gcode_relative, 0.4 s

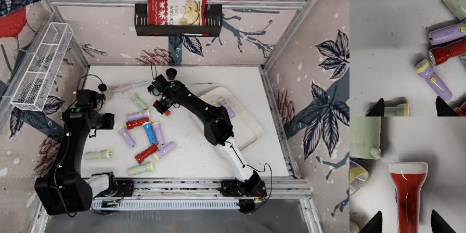R 414 80 50, 21 24 -95, 76 -65 1, 60. L 266 330 152, 33 -1 -94, 0 -100 1, 61. Camera -90 32 911, 46 -2 -89, 0 -100 2

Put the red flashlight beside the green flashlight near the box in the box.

T1 G91 G1 X-8.9 Y-5.1 Z-18.4 A-1.3 B1.3 C-0.1 S60.0
T2 G91 G1 X0.0 Y0.0 Z0.0 A0.0 B0.0 C0.0 S60.5
